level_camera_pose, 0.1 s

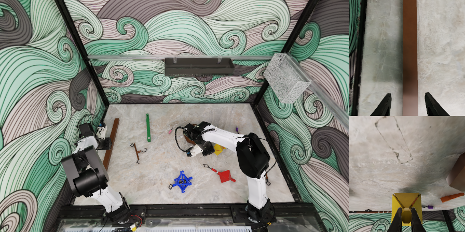R 205 811 447, 43 88 19, -27 -7 96, 13. L -395 811 483, -3 86 50, 100 1 4, 49. Camera 876, 0 76 65, 100 -1 0
R551703362543588519473493596013 L401703371497586550600501504049

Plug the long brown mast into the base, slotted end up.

R553706359549586514471501596000 L401703371497586550600501504050
